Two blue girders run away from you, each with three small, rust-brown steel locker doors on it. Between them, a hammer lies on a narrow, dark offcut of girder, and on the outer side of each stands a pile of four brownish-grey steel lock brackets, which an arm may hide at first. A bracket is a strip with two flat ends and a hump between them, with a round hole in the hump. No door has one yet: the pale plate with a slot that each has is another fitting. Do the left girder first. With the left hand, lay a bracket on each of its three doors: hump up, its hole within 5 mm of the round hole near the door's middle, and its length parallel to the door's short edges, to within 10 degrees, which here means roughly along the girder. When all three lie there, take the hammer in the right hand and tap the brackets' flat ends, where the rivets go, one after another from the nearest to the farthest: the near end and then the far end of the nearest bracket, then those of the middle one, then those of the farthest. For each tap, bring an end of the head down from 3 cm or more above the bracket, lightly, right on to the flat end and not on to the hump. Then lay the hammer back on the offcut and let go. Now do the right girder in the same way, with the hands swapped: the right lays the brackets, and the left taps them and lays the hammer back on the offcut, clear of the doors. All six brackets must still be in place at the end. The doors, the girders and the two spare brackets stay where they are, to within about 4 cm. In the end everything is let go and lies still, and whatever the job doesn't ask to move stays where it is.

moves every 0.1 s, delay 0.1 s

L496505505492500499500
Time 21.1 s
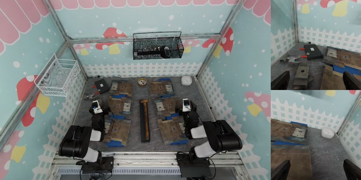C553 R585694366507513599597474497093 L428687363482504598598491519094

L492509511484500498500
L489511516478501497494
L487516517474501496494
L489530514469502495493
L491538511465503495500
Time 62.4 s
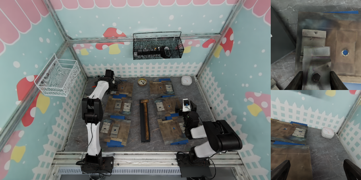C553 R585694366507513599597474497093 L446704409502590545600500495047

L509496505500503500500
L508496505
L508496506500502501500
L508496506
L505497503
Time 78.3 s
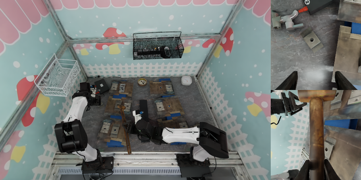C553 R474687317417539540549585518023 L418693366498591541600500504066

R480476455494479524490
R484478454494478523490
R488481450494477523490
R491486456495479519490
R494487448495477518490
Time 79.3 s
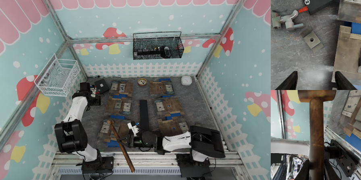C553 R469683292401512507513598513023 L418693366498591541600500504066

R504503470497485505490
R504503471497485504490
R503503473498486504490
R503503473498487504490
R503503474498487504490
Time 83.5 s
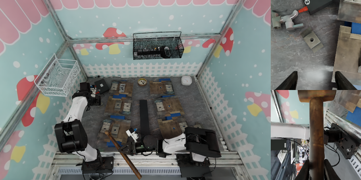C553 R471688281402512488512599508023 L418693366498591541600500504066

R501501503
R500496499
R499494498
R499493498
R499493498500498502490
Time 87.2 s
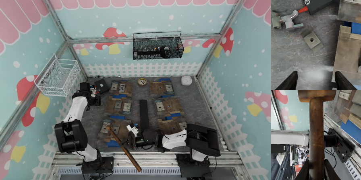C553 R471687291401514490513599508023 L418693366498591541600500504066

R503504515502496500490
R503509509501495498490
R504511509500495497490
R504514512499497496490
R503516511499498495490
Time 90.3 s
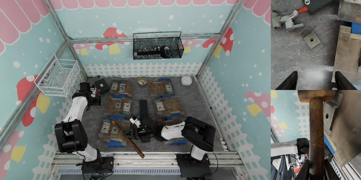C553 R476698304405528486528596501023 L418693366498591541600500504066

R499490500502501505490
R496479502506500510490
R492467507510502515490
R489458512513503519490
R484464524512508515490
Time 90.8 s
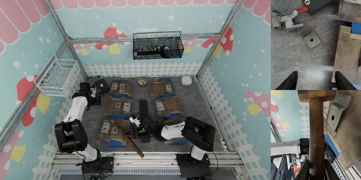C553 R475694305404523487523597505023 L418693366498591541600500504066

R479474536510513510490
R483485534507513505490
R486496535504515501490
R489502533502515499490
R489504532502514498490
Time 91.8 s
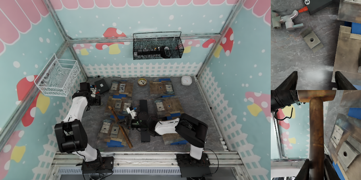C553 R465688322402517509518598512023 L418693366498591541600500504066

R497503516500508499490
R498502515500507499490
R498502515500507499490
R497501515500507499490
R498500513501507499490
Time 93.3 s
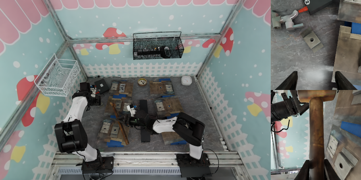C553 R463690329404520519522597510023 L418693366498591541600500504066

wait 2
R501508499498500498490
R502516498495500495490
R503524497493501492490
R505529496491501490490
R507531495490501489490
R508532494490501489490
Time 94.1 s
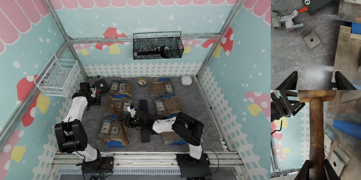C553 R464695329405526519528596505023 L418693366498591541600500504066

R509533493490500488490
R510534492490500488490
R505515495496500495490
R502502497500499500490
R499489498504499504490
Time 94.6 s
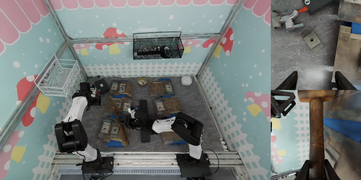C553 R465699329407532518533594500023 L418693366498591541600500504066

R496476500507499509490
R494463506511499513490
R493452512515498516490
R496459525513498513490
R499469536511498509490
R501482538508498505490
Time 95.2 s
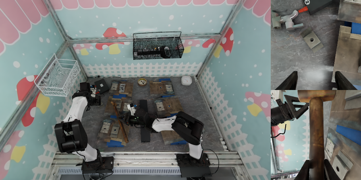C553 R463690334405521521523597508023 L418693366498591541600500504066

R501494524505497501490
R502503513502496499490
R502505508501495498490
R501506506500494497490
R501505506500494497490
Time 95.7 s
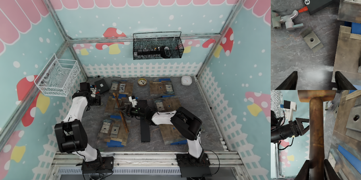C553 R465688347405517524521597511023 L418693366498591541600500504066

R502504507500496498490
R502504506501497498490
R501505503500496498490
R501504502500496498490
R501504502500496498490
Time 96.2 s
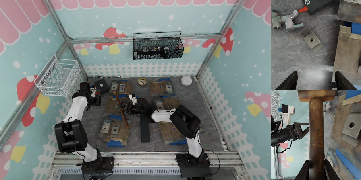C553 R466689352405519523522597511023 L418693366498591541600500504066

R501503502501496498490
R501503500501496498490
R500502497501496499490
R499502495501496499490
R499502494501496499490
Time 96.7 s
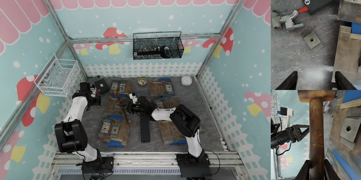C553 R466689354405520523523597511023 L418693366498591541600500504066

R499502494501496499490
R499502494501496499490
R499501495500497500490
R499501497
hold
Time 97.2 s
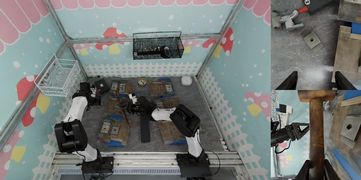C553 R466689353404520521523597512023 L418693366498591541600500504066

hold
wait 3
R502507499497500497490
R503515498494501494490
R505522496491501492490
R506526495489501490490
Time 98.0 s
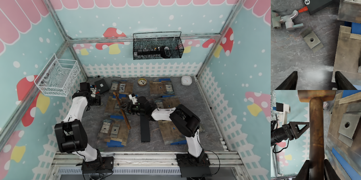C553 R466691353405523519525596509023 L418693366498591541600500504066

R507529494487501490490
R508531493487501490490
R508532492486502490490
R509533491486502490490
R504514496493501496490
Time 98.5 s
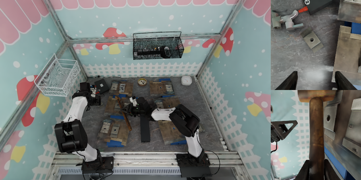C553 R468699351407534517534594500023 L418693366498591541600500504066

R501500500499501501490
R498488503504501505490
R495476505508500509490
R492464511513501512490
R490454517516502515490
R490461530511507512490
R491471539507510509490
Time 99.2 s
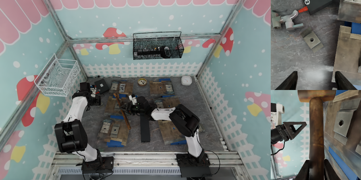C553 R466692353405524519526596508023 L418693366498591541600500504066

R494484541502512505490
R499494531498511502490
R501501526496510500490
R501503522495509500490
R500503521494508500490
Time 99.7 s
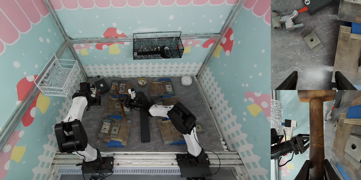C553 R463686365406517528521597511023 L418693366498591541600500504066

R501504521494509499490
R502504519495508499490
R502503517495508499490
R502502515496507500490
R502502515496507500490
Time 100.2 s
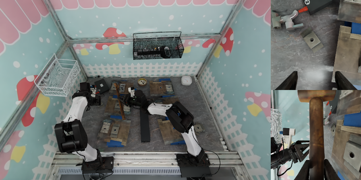C553 R462687370408519533522597506023 L418693366498591541600500504066

R502502515496507500490
R503501513496506500490
R504501510497505500490
R503500508498504500490
R503499506498504500490
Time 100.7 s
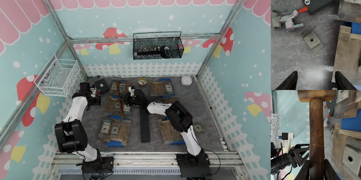C553 R462688373409520535523597503023 L418693366498591541600500504066

R502499506498504500490
R502499506498504500490
R502498505499503500490
R501498503
R501499502
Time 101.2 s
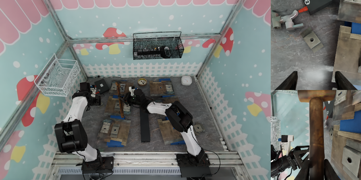C553 R462688374410521537524597501023 L418693366498591541600500504066

hold
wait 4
R501507498497500498490
R502516497494500496490
R503524496491500494490
R504529495489500493490
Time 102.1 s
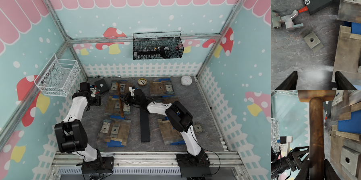C553 R463689374411524538525597499023 L418693366498591541600500504066

R505533494488500492490
R506535493488500491490
R507536492487500491490
R507536491487500491490
R502515496495500497490
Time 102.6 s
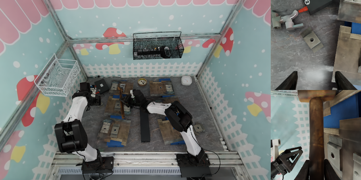C553 R464697373413535535532594488023 L418693366498591541600500504066

R499501499501500501490
R497488501506499504490
R495475503511499508490
R494462510515499511490
R493452515519498513490
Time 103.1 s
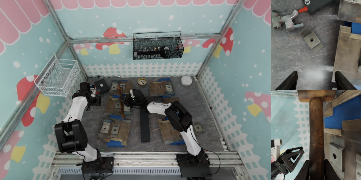C553 R464695373412532536530595490023 L418693366498591541600500504066

R496461528515499509490
R499472537512499506490
R501488539507498502490
R502503525503498499490
R502513515499497497490
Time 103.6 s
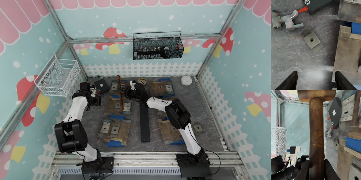C553 R463682388411516543520598504023 L418693366498591541600500504066

R501517508498496496490
R499515507498495496490
R498511506499495497490
R498507504499495497490
R501506505500496498490
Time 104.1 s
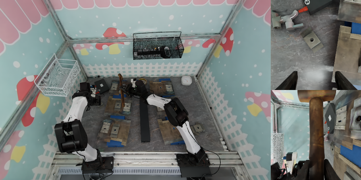C553 R464685394411520542522598501023 L418693366498591541600500504066

R502506505500496498490
R501507504500496498490
R500508503499496497490
R499508501499496497490
R498508498500496498490
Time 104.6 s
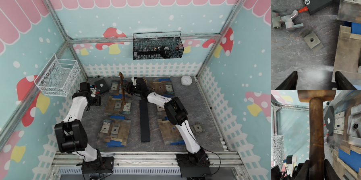C553 R466685398411521542523597500023 L418693366498591541600500504066

R498507496500496498490
R497506495500496499490
R497505495500497499490
R497505496501497499490
R497504496501497499490
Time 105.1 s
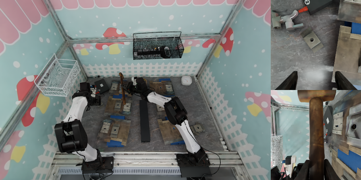C553 R466686399411522541524597500023 L418693366498591541600500504066

R497504496501497499490
R498503497
R499501497
R499499498
hold
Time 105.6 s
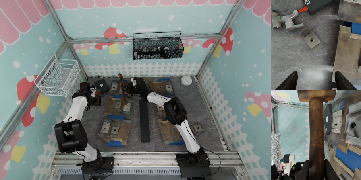C553 R466688398411522539525597501023 L418693366498591541600500504066

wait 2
R501507499496500498490
R502516498493501496490
R503523496490501494490
R504528495488501494490
R505532494486501493490
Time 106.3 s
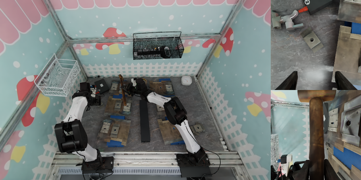C553 R466690397411527538528596497023 L418693366498591541600500504066

R506535494486502493490
R506537493485502493490
R506537492484502493490
R503517497492501497490
R500500501499501501490
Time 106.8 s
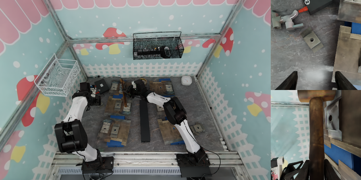C553 R467697396413535535533593488023 L418693366498591541600500504066

R498488503504501504490
R496475506510500507490
R495462507515500510490
R495453508518500512490
R497463496514503503490
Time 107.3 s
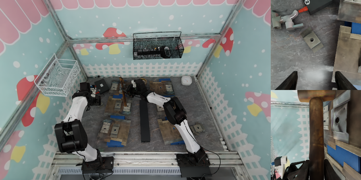C553 R466694397412530537530595493023 L418693366498591541600500504066

R500476484509507494490
R507487474505511485490
R510488465503512481490
R516484462504511479490
R523484464505511478490
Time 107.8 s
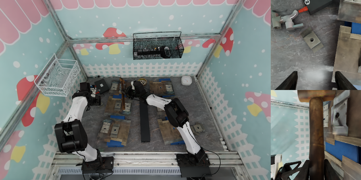C553 R466693390418538543541591497023 L418693366498591541600500504066

R532488466506512476490
R539495468506512474490
R533498479504510480490
R535502478503509479490
R537504475504508478490
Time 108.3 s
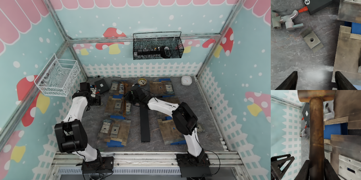C553 R472690376433554551562578499023 L418693366498591541600500504066

R535504477503508481490
R537502473503507480490
R539501473504506479490
R537500478504506482490
R541503477504506480490
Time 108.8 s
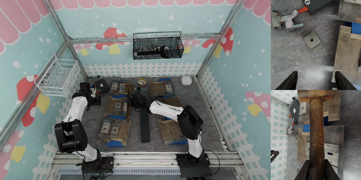C553 R481693367447566554577563499023 L418693366498591541600500504066

R545506475505506477490
R541506479504506480490
R545505476504505478490
R549504476505505476490
R546503480505505479490
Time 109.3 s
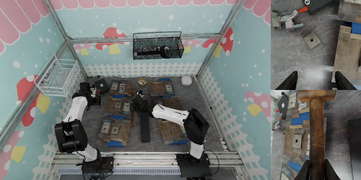C553 R490695359460573556588548501023 L418693366498591541600500504066

R548503480505505478490
R546504482505505478490
R548506482505505477490
R542506485504505481490
R539509488503505482490
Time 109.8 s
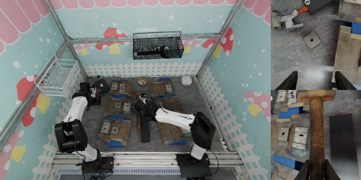C553 R498695352473576559595531504023 L418693366498591541600500504066

R536510491503505483490
R534511492502505483490
R533511492502505484490
R532511492502505485490
R532512492502505485490
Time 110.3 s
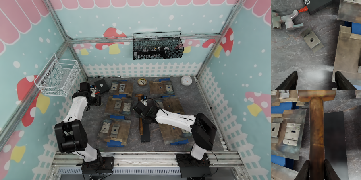C553 R502697350479578559597523505023 L418693366498591541600500504066

R533513492502505484490
R533512492502505484490
R531510493502505486490
R530509494502505487490
R528508495502505488490
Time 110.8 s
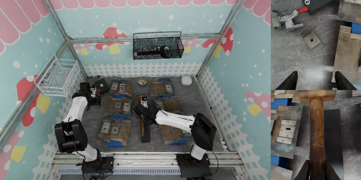C553 R504699348482579559598518505023 L418693366498591541600500504066

R527507496502505488490
R527506496502505489490
R527506496502505489490
R525505496501505490490
R519500498502505492490
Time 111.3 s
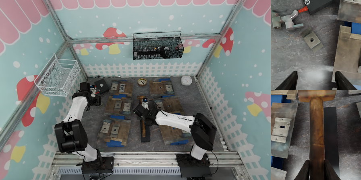C553 R507702347487580559599513504023 L418693366498591541600500504066

R512496501503504496490
R506495502503503499490
R503497502
hold
R500502500
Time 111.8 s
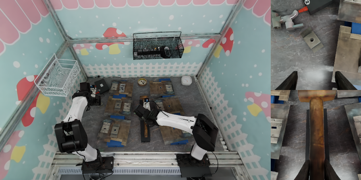C553 R511700347493579561600507502023 L418693366498591541600500504066

R500503500
R499502500
R499502500
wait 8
R499510500498500498490
R500516499497500496490
R501521499496500495490
R501523499496500494490
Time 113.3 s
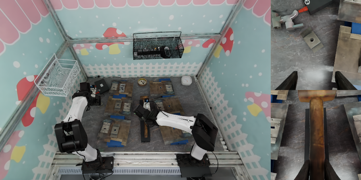C553 R511702347494579561600506501023 L418693366498591541600500504066

R501520499496500495490
R500516499497500496490
R500514499497500497490
R501514499497500497490
R501515499497500497490
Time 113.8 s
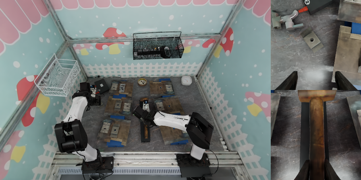C553 R512707347498581558600502501023 L418693366498591541600500504066

R501516499497500496490
R501514499497500497490
R500511499498500498490
R500507499
R500506499
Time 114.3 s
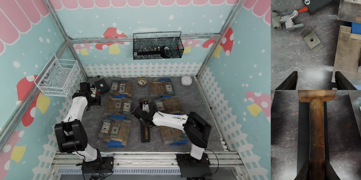C553 R512710346500582557600500501023 L418693366498591541600500504066

R500507499
R501507499
R501507499
R501505499
R500503499
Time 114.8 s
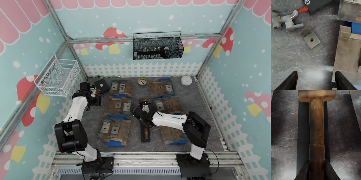C553 R512711346500582557600499501023 L418693366498591541600500504066

hold
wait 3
R500500500499499500530
R500500500499499500530
R500500500499499499525
R502501497
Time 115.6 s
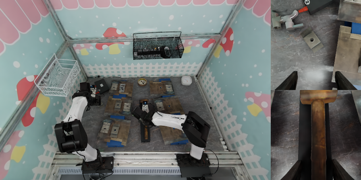C553 R511711347499582557600500501051 L418693366498591541600500504066

R503502497498499498500
R505504496498499497500
R503486497501500502500
R501468498504499506500
R513458505505504509500
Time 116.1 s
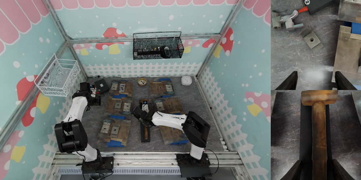C553 R511709347499582558600501501051 L418693366498591541600500504066

R526454511505508511500
R538471512502511507500
R548491511498514502500
R549506507495514499500
R535510501495510499500
